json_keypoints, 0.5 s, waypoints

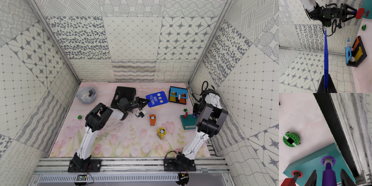R 333 -503 64, 0 0 -100, -44 -90 0, 41. L 389 -117 169, 17 -97 19, 1 -19 -98, 3. Camera -106 -40 878, 63 -1 -78, -1 -100 1
{"right": {"points": [333.3, -503.4, 183.5, 346.6, -475.5, 63.6, 319.9, -530.3, 63.4]}, "left": {"points": [367.9, -0.6, 145.9, 389.0, -118.7, 157.2, 388.7, -114.4, 179.8]}}

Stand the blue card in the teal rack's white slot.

{"right": {"points": [321.3, -490.4, 259.7, 346.2, -450.7, 144.9, 316.3, -504.8, 136.6]}, "left": {"points": [367.9, -0.6, 145.9, 389.0, -118.4, 158.7, 388.7, -114.7, 178.4]}}
